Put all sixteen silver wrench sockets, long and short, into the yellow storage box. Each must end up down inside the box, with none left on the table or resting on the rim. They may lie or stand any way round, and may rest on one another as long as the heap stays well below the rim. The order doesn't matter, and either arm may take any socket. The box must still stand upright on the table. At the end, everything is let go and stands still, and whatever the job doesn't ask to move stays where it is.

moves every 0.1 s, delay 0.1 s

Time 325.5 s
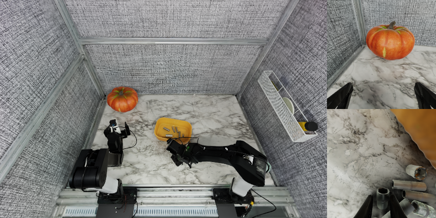C552 R528716327489594533579488561015 L435687368477518596597501523093

R500500500500500500486
R500500500500500500486
R500500501500500500486
R500491501
R500483502
R499470506499504500490
R498459510499508502490
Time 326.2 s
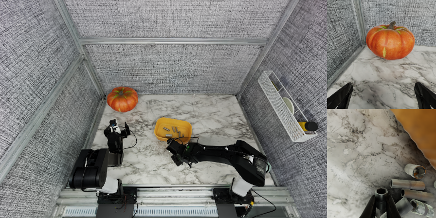C552 R529715327490594532579488560015 L435687368477518596597501523093

R498454514499511503490
R502455513498513503490
R506461513497514501490
R507465514496514501490
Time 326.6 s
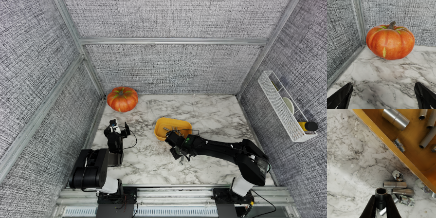C552 R527704333490594533584490553015 L435687368477518596597501523093

R507471517496515501490
R507478519495515501490
R506488523494515500490
R506494525494516499490
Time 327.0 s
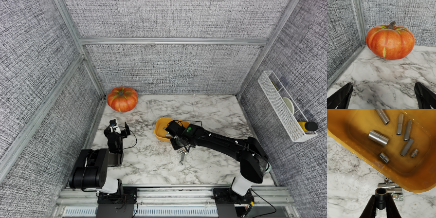C552 R527694341492594532591494541015 L435687368477518596597501523093

R505501529494517500490
R505505532494518501490
R505513533494518502490
R504520533495519502490
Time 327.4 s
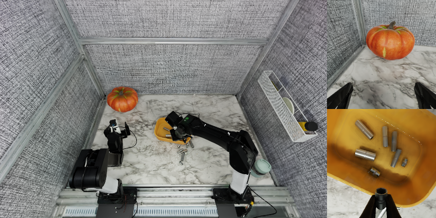C552 R529695352496596528596496526015 L435687368477518596597501523093

R502516521496514502490
R499519513497512502490
R497518509498511502490
R495518510499511503490
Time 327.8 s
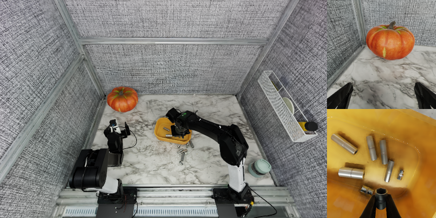C552 R530704359500597523599497512015 L435687368477518596597501523093

R496518511499510503490
R497510509500508503490
R496507506501506503490
R496506504502504502490
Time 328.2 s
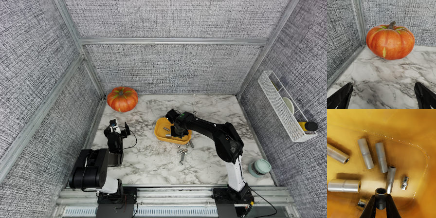C552 R531709361501598522600498505015 L435687368477518596597501523093

R496509502501503501490
R499512500
R500514498
R501515497
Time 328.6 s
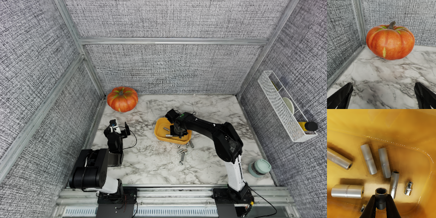C552 R529711363500597523600499504015 L435687368477518596597501523093

R500514497
R500511498
R500508498
R500505498
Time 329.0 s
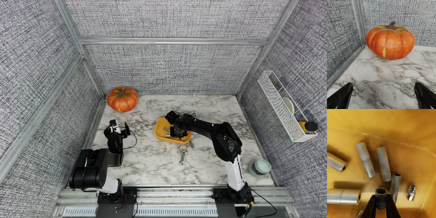C552 R529713362500597523600499504015 L435687368477518596597501523093

R501504497
R501504497
R501504497
R501504497
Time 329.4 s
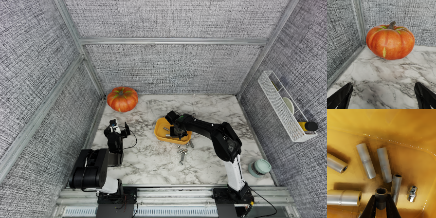C552 R529714363500597523600500503015 L435687368477518596597501523093

R501503497
R502502498
hold
hold
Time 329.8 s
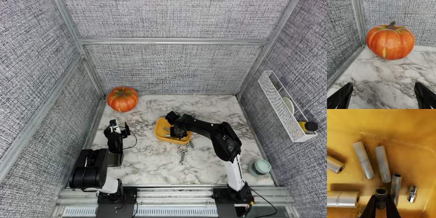C552 R530714362500597523600499502015 L435687368477518596597501523093

hold
hold
R501490500500501500525
R501481500500501500525
R502464494501503500520
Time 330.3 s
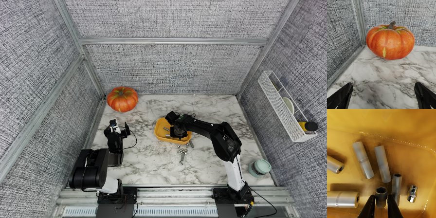C552 R530714362501598522600499501038 L435687368477518596597501523093

R501447489502504501500
R505434478503507502500
R506425468504508503500
R507435460504508503500
